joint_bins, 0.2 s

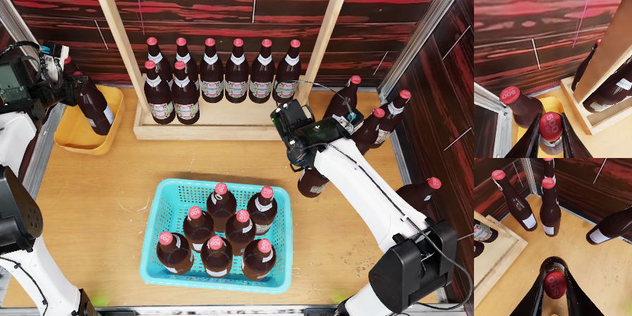R joints 24 99 88 -68 46 75, 367 -267 221, 42 -59 -69, -82 -57 -1, 29. L joints 16 119 98 -8 32 17, 585 381 226, 85 -30 -43, -34 -94 -1, 29. Camera -7 -12 867, 48 -4 -88, -1 -100 3

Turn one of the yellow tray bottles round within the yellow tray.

128 128 129 127 128 128 0 126 128 129 126 123 126 0
